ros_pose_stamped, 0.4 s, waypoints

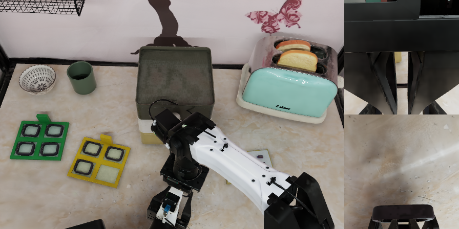R 278 -35 89, -14 7 -99, -42 -91 0, 13. L 270 -32 79, 90 -41 -12, -42 -91 -2, 49. Camera 5 0 867, 54 -1 -84, 1 -100 2
right_pose: {position: {x: 0.2781, y: -0.0349, z: 0.0886}, orientation: {x: -0.973, y: 0.216, z: 0.075, w: 0.017}}
right_gripper: {position: 0.0129}
left_pose: {position: {x: 0.2701, y: -0.0321, z: 0.0794}, orientation: {x: 0.730, y: -0.166, z: 0.649, w: 0.136}}
left_gripper: {position: 0.0494}

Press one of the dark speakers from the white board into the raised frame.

right_pose: {position: {x: 0.2803, y: -0.0357, z: 0.0842}, orientation: {x: -0.973, y: 0.216, z: 0.078, w: 0.018}}
right_gripper: {position: 0.0000}
left_pose: {position: {x: 0.2702, y: -0.0321, z: 0.0797}, orientation: {x: 0.730, y: -0.166, z: 0.649, w: 0.136}}
left_gripper: {position: 0.0342}
